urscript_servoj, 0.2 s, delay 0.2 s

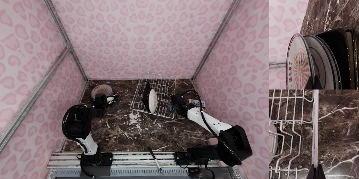R joints 20 77 48 -30 19 30, 322 -246 112, 54 -14 -83, -26 -96 -1, 5. L joints -1 99 39 31 0 69, 449 296 84, 86 -1 -51, -48 -35 -80, 4. Camera -115 55 876, 64 0 -77, -1 -100 -1
servoj([0.3512, 1.3501, 0.8331, -0.5291, 0.3270, 0.5304]) # right
rq_move(242) # right
servoj([-0.0193, 1.7334, 0.6777, 0.5447, -0.0064, 1.2097]) # left
rq_move(244) # left

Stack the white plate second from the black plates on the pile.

servoj([0.3520, 1.3428, 0.8366, -0.5525, 0.3319, 0.5146]) # right
rq_move(156) # right
servoj([-0.0187, 1.7673, 0.6590, 0.5743, 0.0081, 1.1877]) # left
rq_move(210) # left
